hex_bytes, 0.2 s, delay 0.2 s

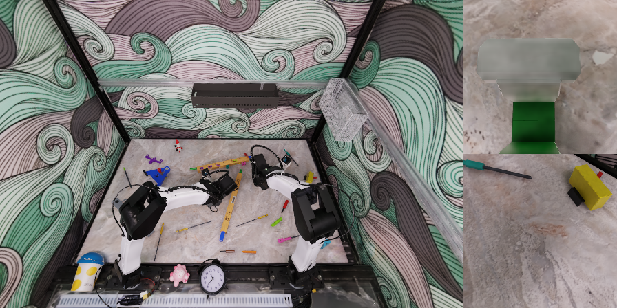R 236 784 530, 59 63 50, 66 -1 -75, 53. L -97 836 479, -21 77 60, 94 0 34, 14. Camera 896, 1 76 65, 100 -1 0

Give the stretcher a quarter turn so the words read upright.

7CC7BA7A49087138447168B77F871C8057F7808FFF
